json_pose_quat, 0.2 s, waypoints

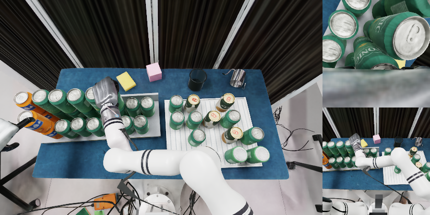R 493 187 247, 22 16 -96, 77 58 27, 75, tips -27 82 134, -36 142 143, -42 84 99, -60 84 95, -65 80 62. L 328 440 303, 23 -14 -96, 80 -54 27, 86, tips 19 76 138, 31 149 143, 34 83 89, 46 79 72, 62 74 65. Camera 198 -12 861, 38 0 -93, 1 -100 0
{"right": {"position": [0.493, 0.187, 0.247], "rotation": [0.063, 0.444, 0.886, 0.122], "gripper": 0.075, "thumb": [-0.027, 0.082, 0.134], "index": [-0.036, 0.142, 0.143], "middle": [-0.042, 0.084, 0.099], "ring": [-0.060, 0.084, 0.095], "little": [-0.065, 0.080, 0.062]}, "left": {"position": [0.328, 0.440, 0.303], "rotation": [0.119, 0.874, 0.466, 0.068], "gripper": 0.086, "thumb": [0.019, 0.076, 0.138], "index": [0.031, 0.149, 0.143], "middle": [0.034, 0.083, 0.089], "ring": [0.046, 0.079, 0.072], "little": [0.062, 0.074, 0.065]}}

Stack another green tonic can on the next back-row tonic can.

{"right": {"position": [0.493, 0.187, 0.269], "rotation": [0.064, 0.441, 0.887, 0.121], "gripper": 0.083}, "left": {"position": [0.335, 0.429, 0.303], "gripper": 0.092, "thumb": [0.019, 0.077, 0.138], "index": [0.031, 0.148, 0.143]}}
